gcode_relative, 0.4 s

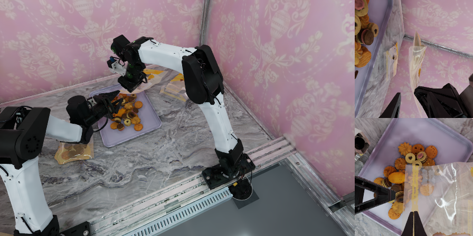R 437 -63 154, 33 23 -92, 58 -82 0, 3. L 435 -10 134, 54 -84 -8, 27 8 96, 36. Camera -200 -9 712, 58 -25 -78, -40 -92 -1

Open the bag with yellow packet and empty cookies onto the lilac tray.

T1 G91 G1 X0.0 Y0.0 Z0.0 A0.0 B0.0 C0.0 S0.0
T2 G91 G1 X6.9 Y-10.2 Z0.0 A0.0 B0.0 C0.0 S36.0
